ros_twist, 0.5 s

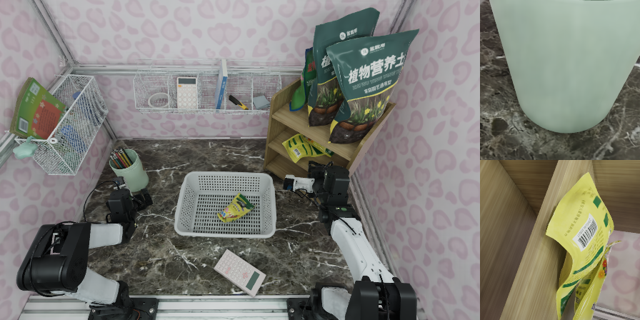R 387 -301 213, 92 9 -39, 39 1 92, 50. L 379 365 70, 83 29 -47, 35 -93 5, 94. Camera -116 -57 883, 63 0 -77, 0 -100 0

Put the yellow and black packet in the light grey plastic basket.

right_twist: {linear: {x: 0.023, y: -0.022, z: -0.010}, angular: {x: -0.01, y: -0.02, z: -0.05}}
right_gripper: {position: 0.050}
left_twist: {linear: {x: 0.000, y: 0.000, z: 0.000}, angular: {x: 0.00, y: 0.00, z: 0.00}}
left_gripper: {position: 0.094}
